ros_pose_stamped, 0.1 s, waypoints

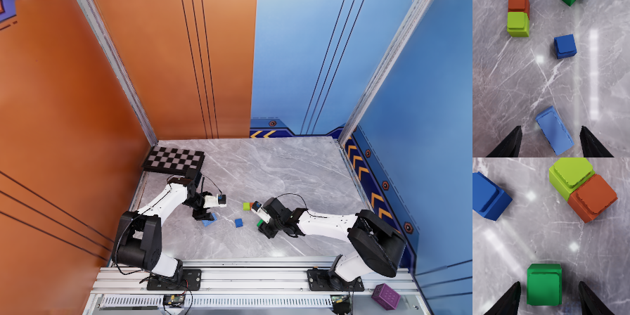R 214 -57 21, 28 35 -89, 78 -63 0, 61. L 246 176 82, -1 -46 -89, -100 -2 1, 61. Camera -121 59 900, 64 1 -77, 1 -100 -1
right_pose: {position: {x: 0.2138, y: -0.0567, z: 0.0207}, orientation: {x: -0.879, y: -0.417, z: -0.208, w: 0.101}}
right_gripper: {position: 0.0609}
left_pose: {position: {x: 0.2457, y: 0.1758, z: 0.0820}, orientation: {x: 0.693, y: -0.680, z: 0.165, w: 0.173}}
left_gripper: {position: 0.0612}

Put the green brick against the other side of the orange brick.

right_pose: {position: {x: 0.2140, y: -0.0565, z: 0.0208}, orientation: {x: -0.876, y: -0.424, z: -0.207, w: 0.103}}
right_gripper: {position: 0.0575}
left_pose: {position: {x: 0.2463, y: 0.1754, z: 0.0813}, orientation: {x: 0.693, y: -0.680, z: 0.163, w: 0.175}}
left_gripper: {position: 0.0618}
